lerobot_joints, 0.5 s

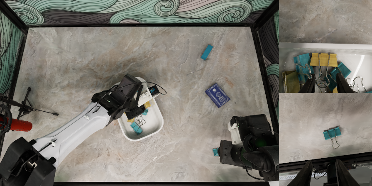R joints 6 62 51 -76 0 16, 158 -291 119, 4 -1 -100, -17 -99 0, 37. L joints -38 114 76 -27 11 26, 346 -2 43, 22 -41 -88, -91 -41 -3, 38. Camera 166 -4 753, 30 1 -95, 0 -100 -1
{"right_j1.pos": 5.7, "right_j2.pos": 61.9, "right_j3.pos": 50.9, "right_j4.pos": -76.2, "right_j5.pos": 0.5, "right_j6.pos": 15.6, "right_grip.pos": 40, "left_j1.pos": -37.6, "left_j2.pos": 113.6, "left_j3.pos": 76.2, "left_j4.pos": -26.8, "left_j5.pos": 10.9, "left_j6.pos": 25.7, "left_grip.pos": 41}

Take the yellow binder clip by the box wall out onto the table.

{"right_j1.pos": 5.7, "right_j2.pos": 61.9, "right_j3.pos": 50.9, "right_j4.pos": -76.2, "right_j5.pos": 0.5, "right_j6.pos": 15.6, "right_grip.pos": 39, "left_j1.pos": -38.3, "left_j2.pos": 112.2, "left_j3.pos": 76.6, "left_j4.pos": -28.4, "left_j5.pos": 10.7, "left_j6.pos": 25.0, "left_grip.pos": 0}
